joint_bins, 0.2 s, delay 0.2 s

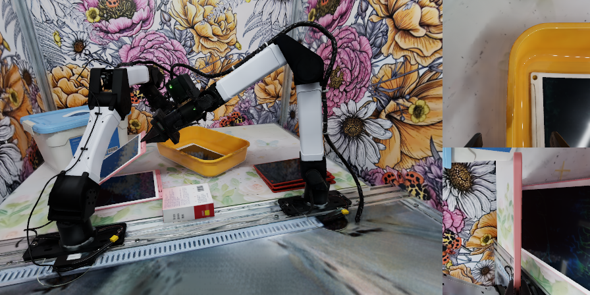R joints 59 100 66 2 -16 73, 214 151 157, 18 84 -51, 2 -53 -85, 5. L joints -19 143 142 -63 22 31, 522 56 122, 25 -48 -84, -84 -55 6, 54. Camera -489 86 411, 90 -22 -39, -23 -97 0

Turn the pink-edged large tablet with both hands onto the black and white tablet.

128 128 128 128 128 128 0 130 121 94 161 133 129 114
